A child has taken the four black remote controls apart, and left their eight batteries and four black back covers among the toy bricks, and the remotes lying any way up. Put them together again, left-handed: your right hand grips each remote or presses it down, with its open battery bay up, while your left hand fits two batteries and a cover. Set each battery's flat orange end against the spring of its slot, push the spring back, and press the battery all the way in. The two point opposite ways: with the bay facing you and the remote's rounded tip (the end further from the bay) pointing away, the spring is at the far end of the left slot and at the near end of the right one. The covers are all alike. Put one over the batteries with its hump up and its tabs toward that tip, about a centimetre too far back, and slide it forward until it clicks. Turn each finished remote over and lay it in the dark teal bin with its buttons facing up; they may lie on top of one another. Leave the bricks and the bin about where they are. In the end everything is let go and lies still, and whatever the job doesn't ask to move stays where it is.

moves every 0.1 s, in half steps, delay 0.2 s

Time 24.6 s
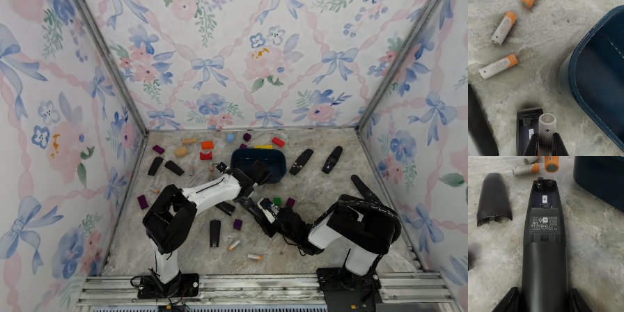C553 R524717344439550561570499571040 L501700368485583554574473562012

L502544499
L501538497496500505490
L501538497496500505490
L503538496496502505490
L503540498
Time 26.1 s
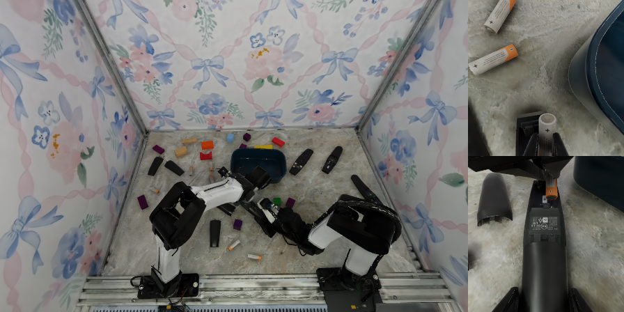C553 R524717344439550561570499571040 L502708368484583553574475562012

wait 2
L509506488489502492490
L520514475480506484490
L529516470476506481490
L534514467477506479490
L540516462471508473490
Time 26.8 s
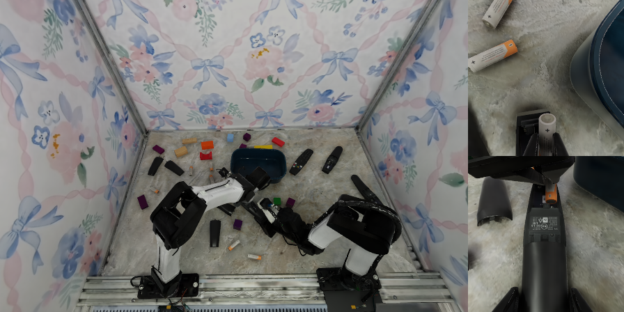C553 R524717344439550561570499571040 L502709368485584552574475562012

L545518457465510467490
L545520457457510460490
L541520459451510454490
L533518465455508461490
L528516468464508468490
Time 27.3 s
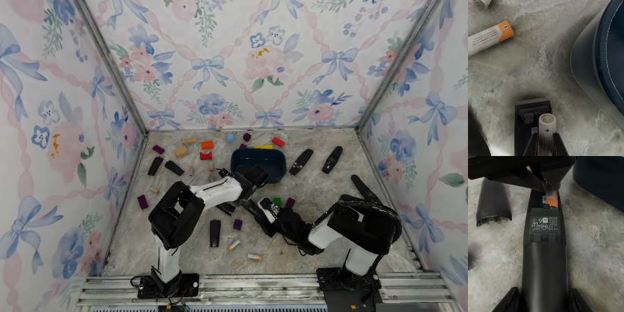C553 R524717344439550561570499571040 L504710367494589545573473563012

L524514473470508475490
L520514478475508480490
L514512481476506481490
L511512483477506483490
L511512483481504486490
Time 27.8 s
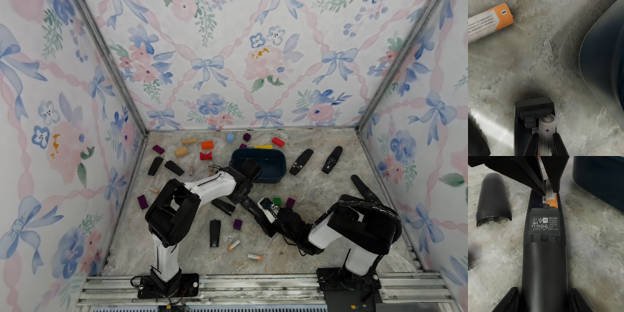C553 R524717344439550561570499571040 L504711367504594535569472567012

L513510482483506489490
L513510482486506492490
L511510483486504492490
L511510483487504493490
L511510483487504493490
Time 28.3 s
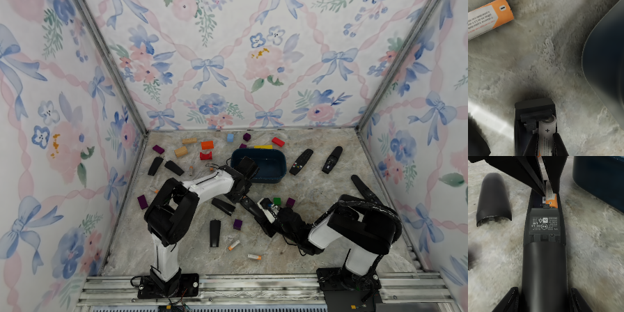C553 R524717344439550561570499571040 L504711367508595531568472567012

L512508484487504493490
L510508485488504495490
L510508485491504496490
L510508485494504497490
L510506485494504497490
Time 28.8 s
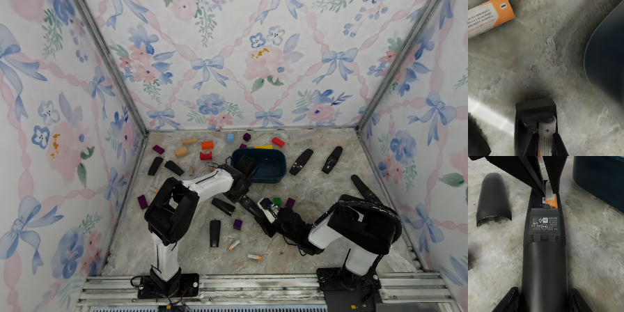C553 R524717344439550561570498571040 L504712367509595529568473568012

L510506485494504497490
L508506486494504497490
L508506486495504498490
L508506486495504498490
L509506488496504497490
L509506488496504497490
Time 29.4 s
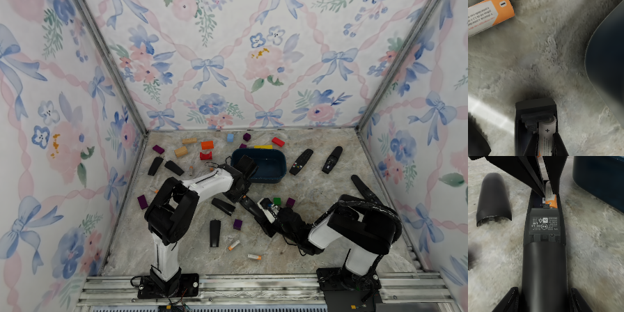C553 R524717344439550561570498571040 L504712366510595528568473568012

L509506488496504497490
L508506489
L508506489
L508506489
L508506489
L508506489
L508506489
L508506489
L508506489
L502500495498502501514
L497494502501500502510
L495480496500500500510
L480460509507494505500
L476454518503492510500
R504500503 L480452518495492512500
R505500504 L486452524491492512500
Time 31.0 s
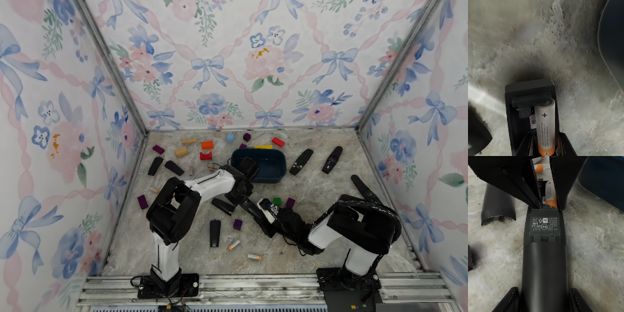C553 R523717343437550560568499573040 L507713362513597520570477567023

R505504502 L483464528487492514500
R504504500 L478472526486492517500
R506508499 L471472530488492520500
R505508497 L462474535500492521485
R505508497 L453480540511490519485
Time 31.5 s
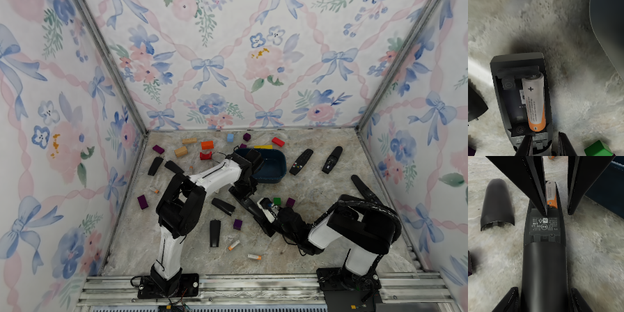C553 R523716344437548562570498572040 L512709361513599504572487568023

R505508497 L448480538517490518493
R504508495 L454480544520488516500
R505508497 L455480546520488516500
R503506498 L456480548520488516500
R503504498 L456480548522488515500
